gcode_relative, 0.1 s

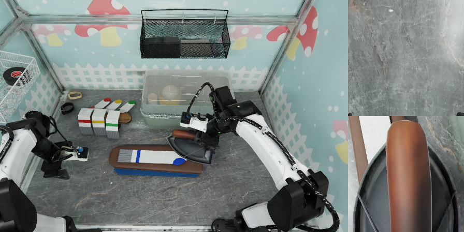R 282 -156 217, 21 45 -87, 95 -31 7, 28. L 234 329 137, -1 -17 -98, -100 -2 1, 84. Camera -114 -30 871, 61 -6 -79, -7 -100 2

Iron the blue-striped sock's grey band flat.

T1 G91 G1 X1.3 Y-14.5 Z0.1 A0.1 B-0.1 C-3.0 S0.0
T2 G91 G1 X0.0 Y0.0 Z0.0 A0.0 B0.0 C0.0 S83.8
